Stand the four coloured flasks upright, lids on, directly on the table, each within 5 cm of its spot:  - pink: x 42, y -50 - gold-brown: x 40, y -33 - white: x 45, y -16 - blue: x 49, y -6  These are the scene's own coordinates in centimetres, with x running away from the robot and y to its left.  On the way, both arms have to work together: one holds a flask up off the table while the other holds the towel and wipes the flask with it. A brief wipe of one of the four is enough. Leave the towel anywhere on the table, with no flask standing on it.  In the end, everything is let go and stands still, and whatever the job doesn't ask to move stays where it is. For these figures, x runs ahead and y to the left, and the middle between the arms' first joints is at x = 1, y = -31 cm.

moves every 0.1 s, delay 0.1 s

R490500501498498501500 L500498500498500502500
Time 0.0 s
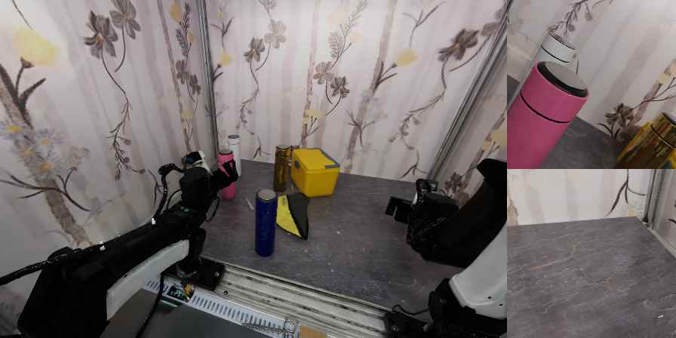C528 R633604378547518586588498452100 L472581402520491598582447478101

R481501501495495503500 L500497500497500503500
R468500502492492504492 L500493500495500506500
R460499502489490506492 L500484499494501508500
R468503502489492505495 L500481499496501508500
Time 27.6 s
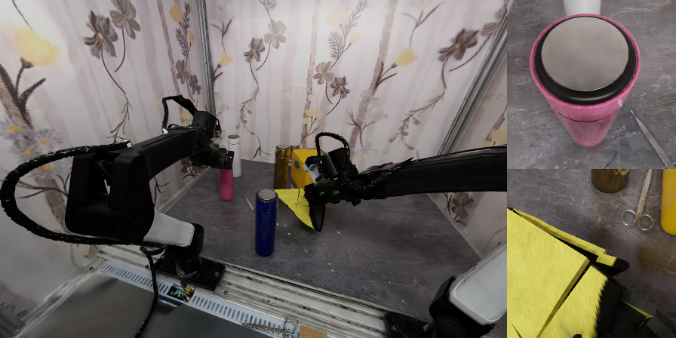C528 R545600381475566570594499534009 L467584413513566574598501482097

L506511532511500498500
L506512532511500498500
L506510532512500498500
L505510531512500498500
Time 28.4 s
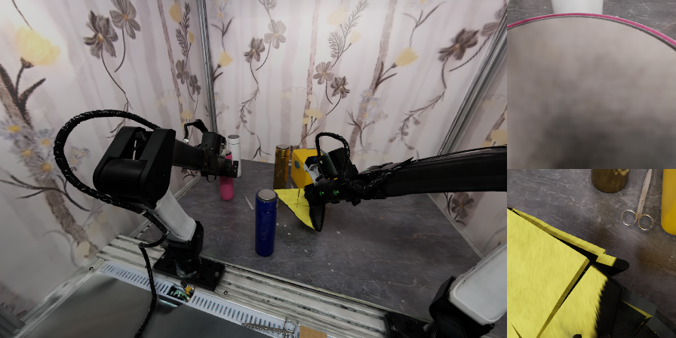C528 R545600381475566570594499534009 L470598427515557581598500481097

L501493507505500500500
L500496503
L500499502
hold
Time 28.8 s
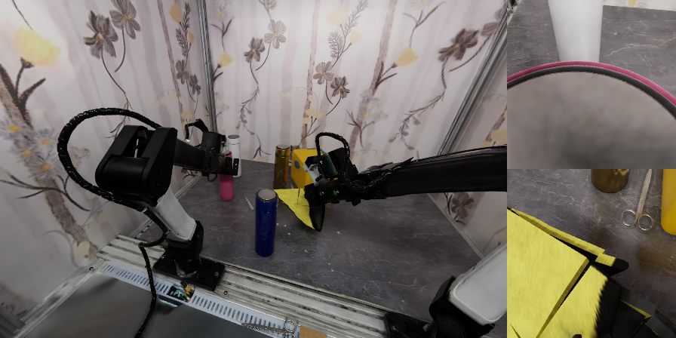C528 R545600381475566570594499534009 L470596430516552584598500481097

hold
L500501500500500501460
L500501500500500501460
L500501500500500501470
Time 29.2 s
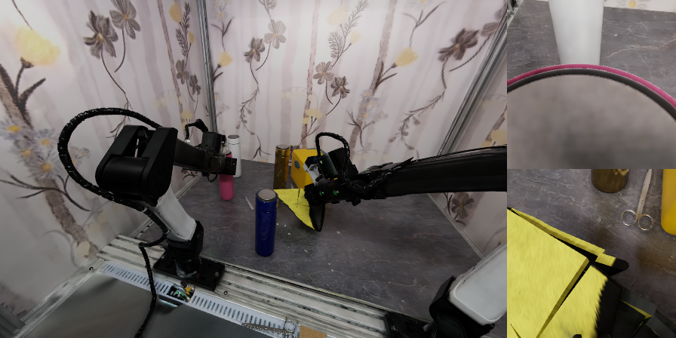C528 R545600381475566570594499534009 L470596430515552584598501482071

L500501500500500500488
L499501500500500500488
L500501500500500500488
L500494500
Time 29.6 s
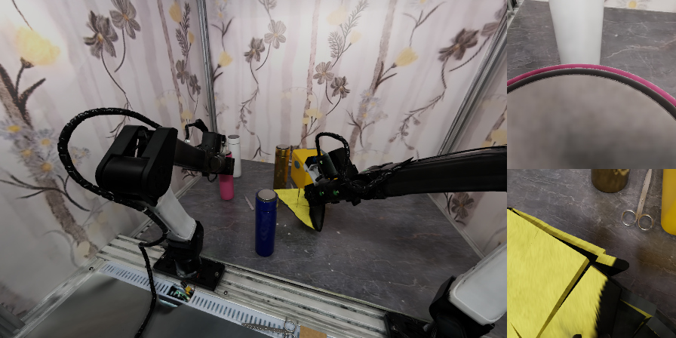C528 R545600381475566570594499534009 L470596430515552584598501482062

L500488500
L500478500
L500467500
L500455500
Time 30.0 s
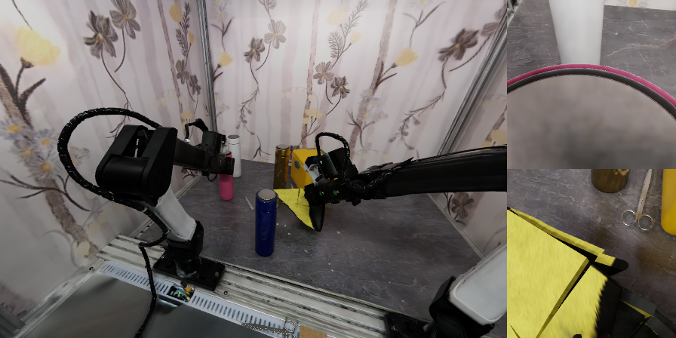C528 R545600381475566570594499534009 L470596430515554583598501482062

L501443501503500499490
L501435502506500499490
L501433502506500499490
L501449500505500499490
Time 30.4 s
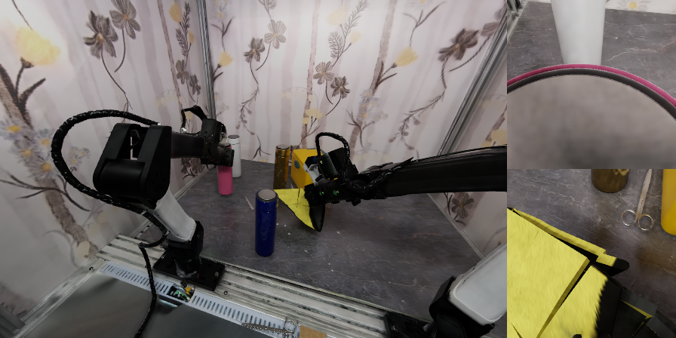C528 R545600381475566570594499534009 L470586430514556582598501482062

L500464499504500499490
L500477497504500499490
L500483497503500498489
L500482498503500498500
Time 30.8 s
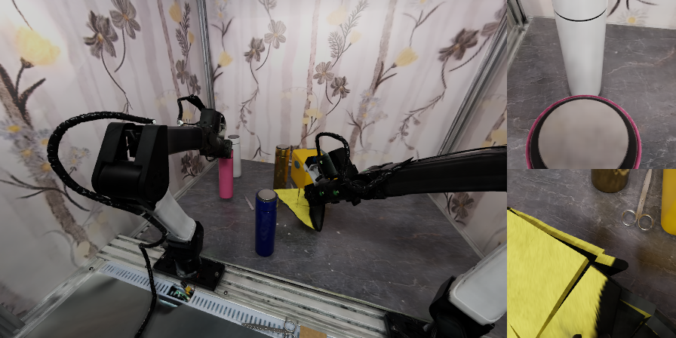C528 R545600381475566570594499534009 L470580431514555583598502482050

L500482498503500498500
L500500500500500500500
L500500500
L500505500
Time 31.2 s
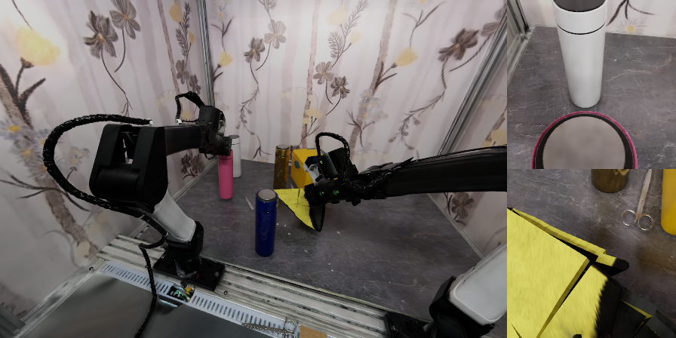C528 R545600381475566570594499534009 L470576430514552584598502482050

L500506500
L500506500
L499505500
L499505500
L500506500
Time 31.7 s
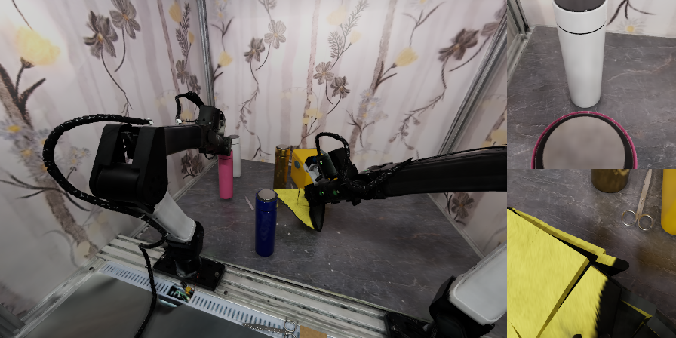C528 R545600381475566570594499534009 L470576430514553584598502482050

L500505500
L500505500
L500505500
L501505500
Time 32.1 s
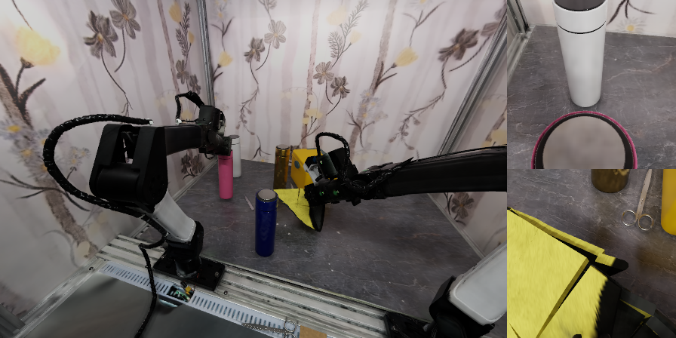C528 R545600381475566571594499534009 L470576430514553584598502482050

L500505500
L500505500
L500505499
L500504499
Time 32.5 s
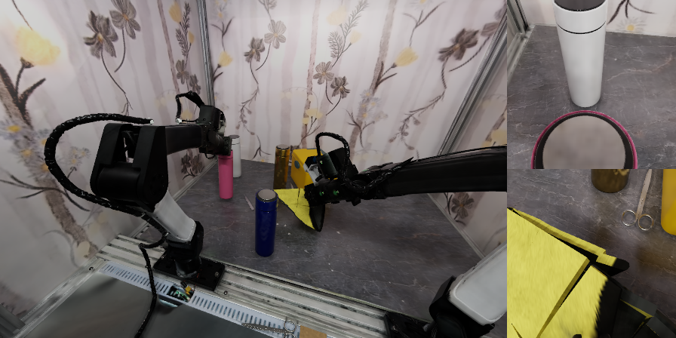C528 R545600381475566571594499534009 L470576431514553584598502482050

L500504499
L499504499
L500504499
L500503499
L500503499
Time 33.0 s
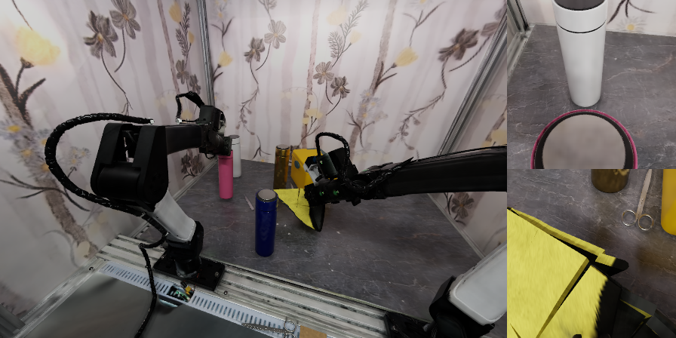C528 R545600381475566571594499534009 L470577431514553584598502482050

L500503499
L500503499
L499503499
L499503499
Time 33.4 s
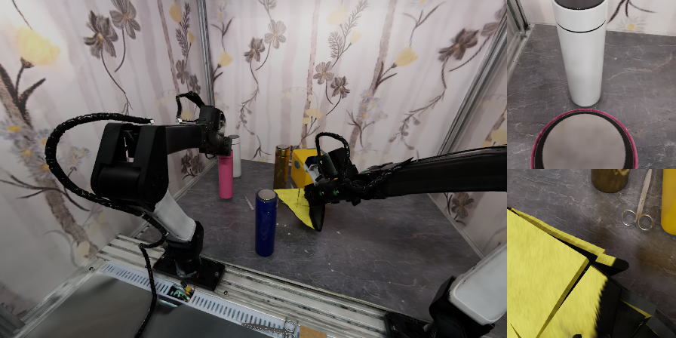C528 R545600381475566571594499534009 L470577431514553583598502482050

L500503499
L500502499
L500502499
L500502499
L500502499
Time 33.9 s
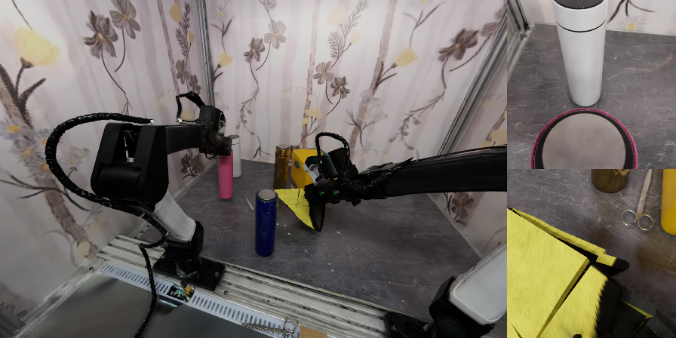C528 R545600381475566571594499534009 L470577431514553583598502482050

L500502499
L499502499
L500502499
L500502499
L500502499
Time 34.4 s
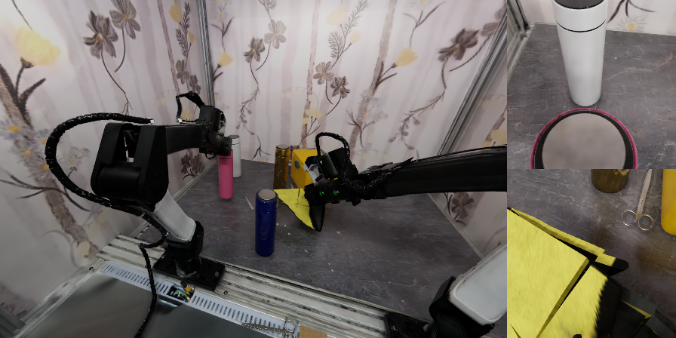C528 R545600381475566571594499534009 L470577431514553583598502482050

L500502499
L500502499
L500502499
L499502499
L500502499
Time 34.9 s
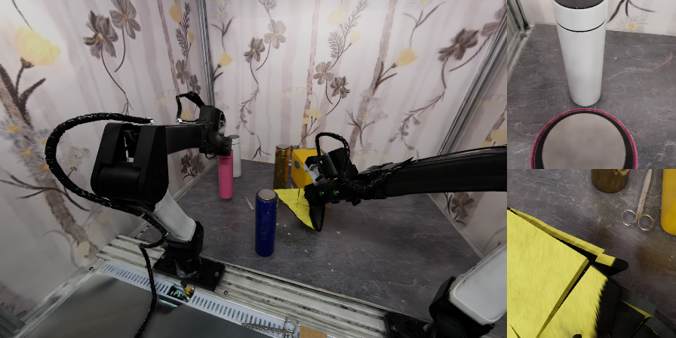C528 R545600381475566571594499534009 L470577431514553583598502482050

hold
L500502499
L499502499
L499502499
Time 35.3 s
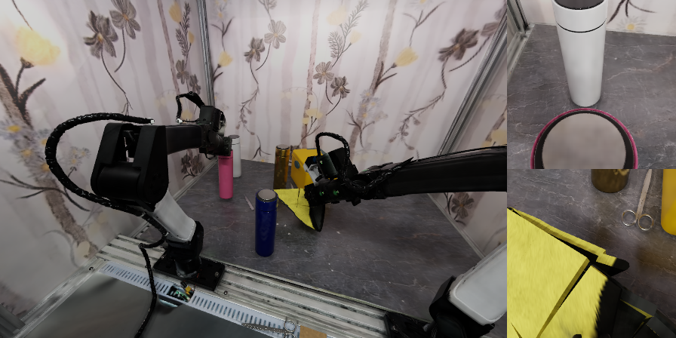C528 R545600381475566571594499534009 L470577431514553584598502482050

L500502499
hold
hold
hold
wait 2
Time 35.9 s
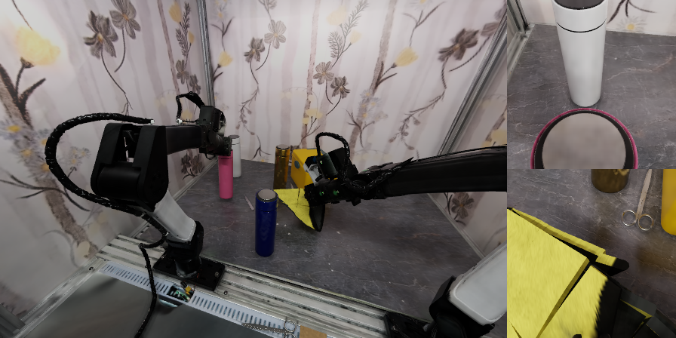C528 R545600381475566571594499534009 L470577431514553584598502482050

hold
hold
hold
hold
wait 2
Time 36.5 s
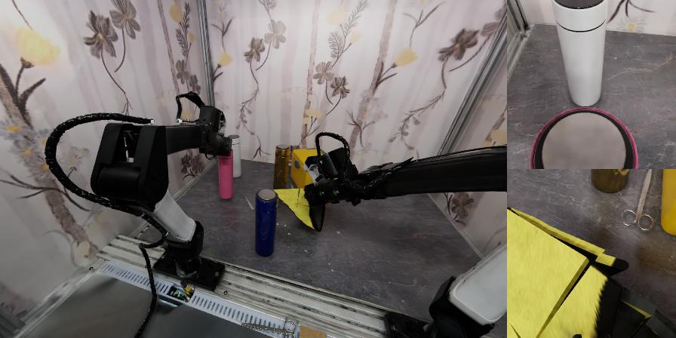C528 R545600381475566571594499534009 L470577431514553583598502482050

hold
hold
hold
hold
hold
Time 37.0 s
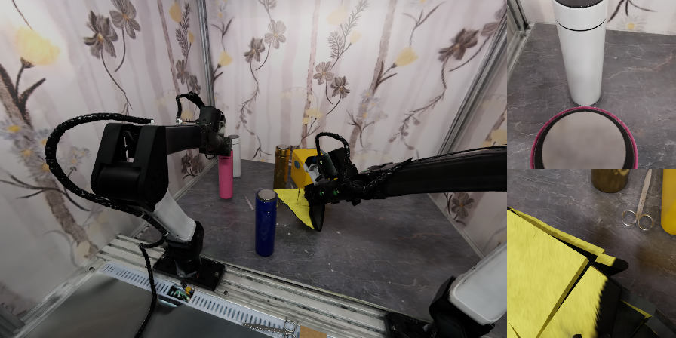C528 R545600381475566571594499534009 L470577431514554583598502482050

hold
hold
hold
hold
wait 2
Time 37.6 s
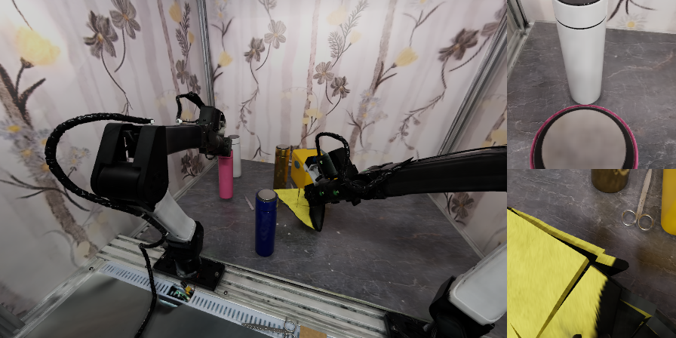C528 R545600381475566571594499534009 L470577430514554583598502482050

hold
hold
L500498501
L500497501
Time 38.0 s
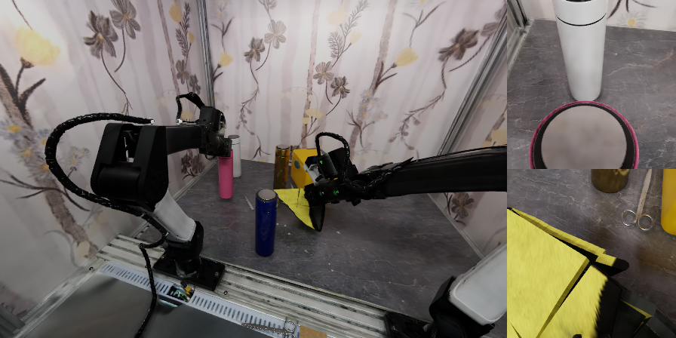C528 R545600381475566571594499534009 L470578430514555583598502482050

L500497501
L501496502
L501490505505500499500
L502481509509500498500
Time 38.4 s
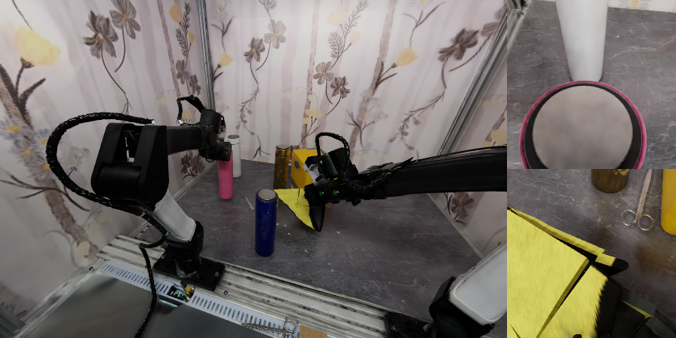C528 R545600381475566571594499534009 L469582428513560579598502483050

L502479509509500498500
L502480508509500498500
L502482507508500499500
L501485505506500499500
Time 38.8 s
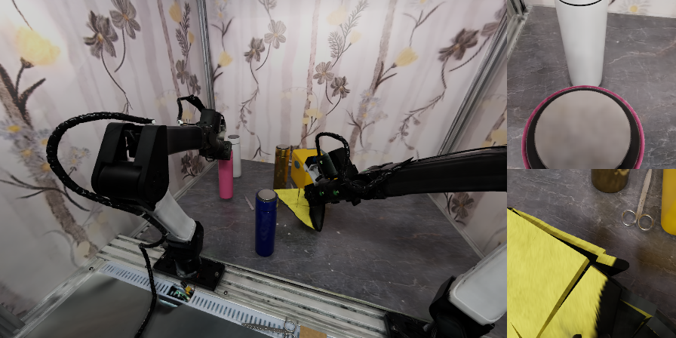C528 R545600381475566571594499534009 L469581429513558581598502483050

L501488503504500499500
L500492501
L500493500
L499495498
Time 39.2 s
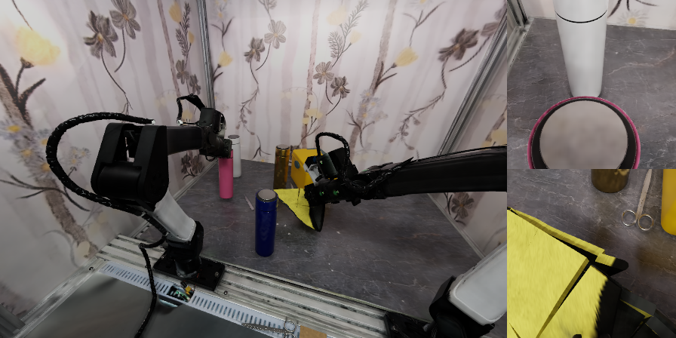C528 R545600381475566571594499534009 L470579430514554583598502483050

L499497495
L499499492
L498502490
L498507488
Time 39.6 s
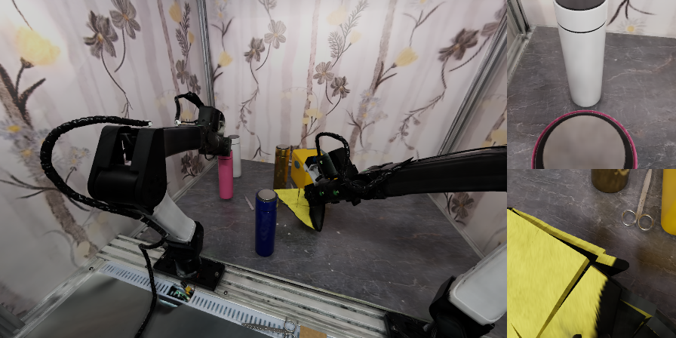C528 R545600381475566571594499534009 L470576430514551585598502483050

L497513486496500501500
L497518484495500501500
L497520484494500501500
L497520483493500501516
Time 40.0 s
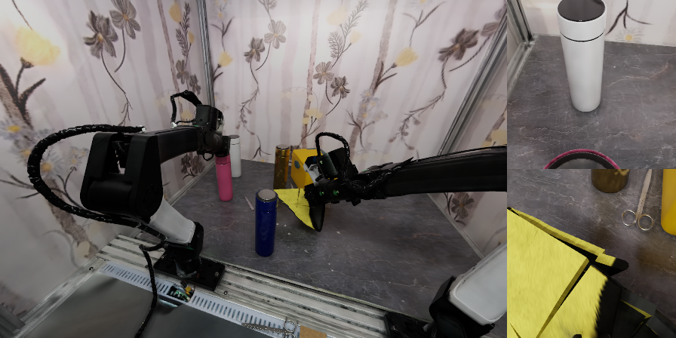C528 R545600381475566571594499534009 L469573427514548587598502483050

L497520483493500501516
L497522486492500501509
L497523486492500501518
L497523486492500501518
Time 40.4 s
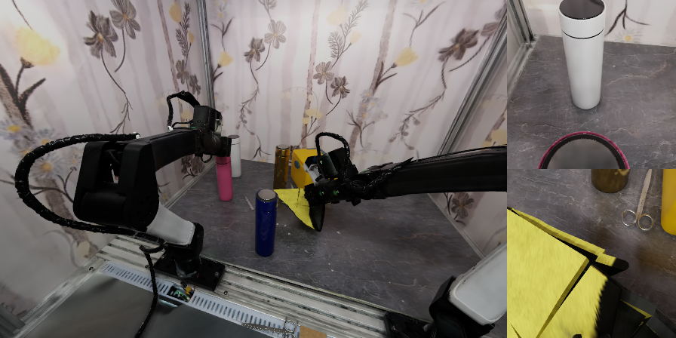C528 R545600381475566571594499534009 L469572424514547587598502483069

L497523484492500501510
L497521484492500501519
L497521484492500501519
L498522487491500501510
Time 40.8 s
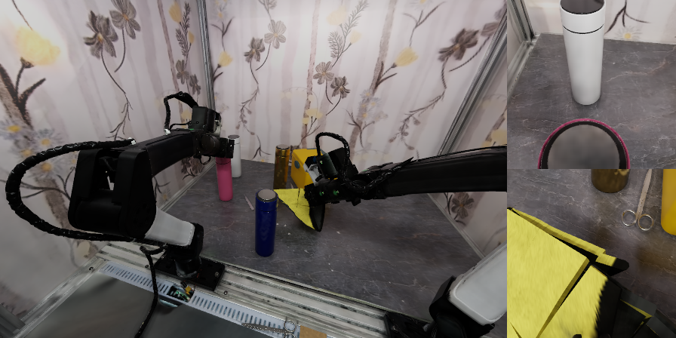C528 R545600381475566571594499534009 L468572421514547587598502483096

L498524489491500502500
L499524492491500502500
L499523493492500501500
L498522493492500501500
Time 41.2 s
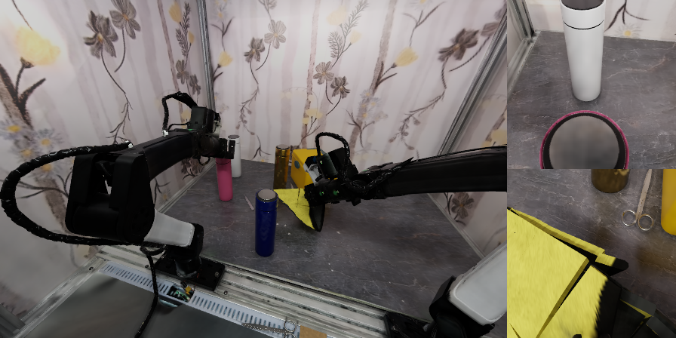C528 R545600381475566571594499534009 L468573420514548587598502483100

L498521494492500501500
L499518494493500501500
L500512497496500501500
L500507498
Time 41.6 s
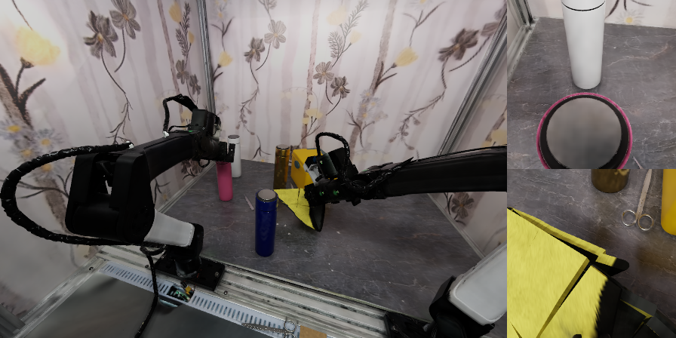C528 R545600381475566571594499534009 L468577418514552584598502483100

L500503500
hold
hold
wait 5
L500498501
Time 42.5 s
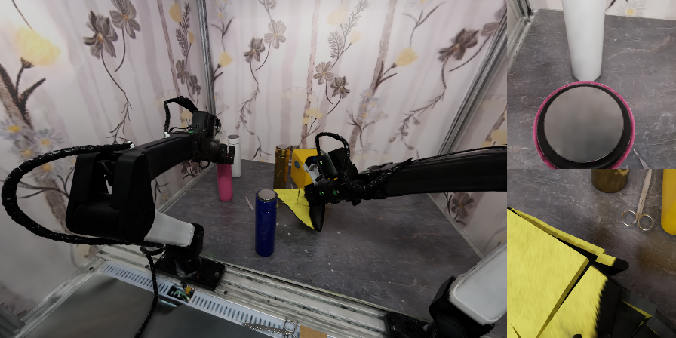C528 R545600381475566571594499534009 L467578418513554583598502483100

hold
hold
hold
hold
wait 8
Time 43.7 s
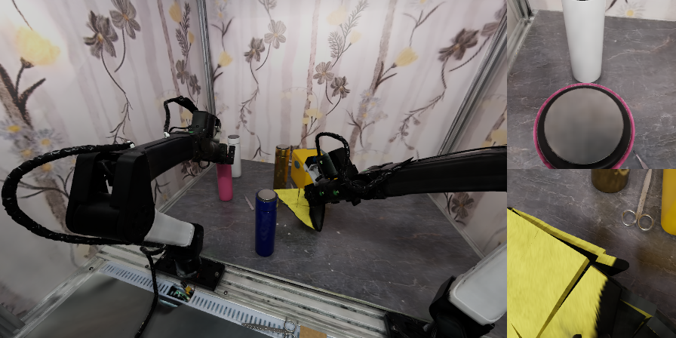C528 R545600381475566571594499534009 L468578418514553583598502483100

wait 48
L501505504
L502510508
L502522515
L502531517501499499500
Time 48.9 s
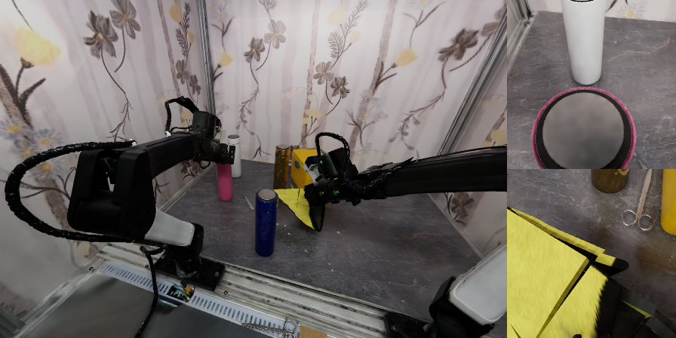C528 R545600381475566571594499534009 L468579420514553584598502483100

L501530513
L501527511
L501518512
L501518512
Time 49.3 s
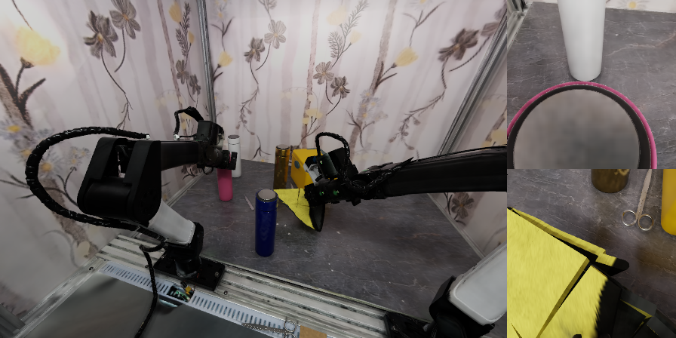C528 R545600381475566571594499534009 L469587424514554583598502482100

L500517507
L499516505
L498515504
L498517503
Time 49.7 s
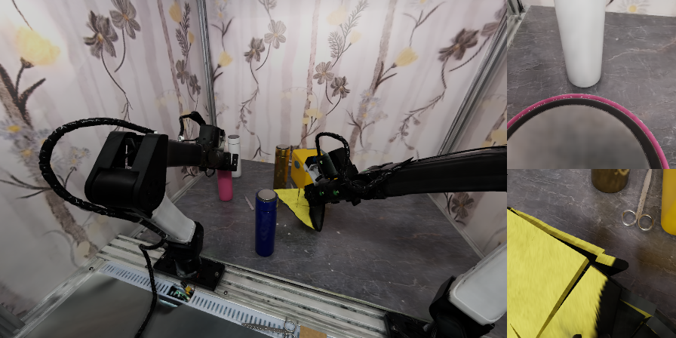C528 R545600381475566571594499534009 L469590427514552584598502482100

L498519502
L498518502
L498515501
L498515500
